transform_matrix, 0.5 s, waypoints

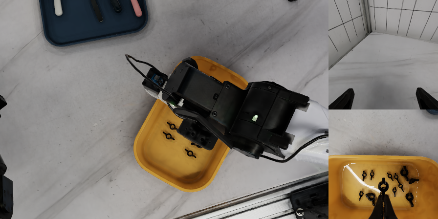R 237 -58 103, 25 24 -94, 70 -71 0, 3. L 395 349 99, 89 33 -32, 35 -94 3, 92. Camera 156 8 772, 14 -3 -99, -29 -96 -1
right matrix: 0.670 0.700 0.248 0.237 0.659 -0.714 0.237 -0.058 0.343 0.005 -0.939 0.103; gripper: 0.003
left matrix: 0.293 0.353 0.889 0.395 0.139 -0.935 0.325 0.349 0.946 0.028 -0.323 0.099; gripper: 0.092

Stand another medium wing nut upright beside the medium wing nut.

right matrix: 0.790 0.540 0.290 0.305 0.511 -0.842 0.176 -0.242 0.339 0.009 -0.941 0.101; gripper: 0.000
left matrix: 0.292 0.353 0.889 0.395 0.139 -0.935 0.326 0.349 0.946 0.029 -0.322 0.099
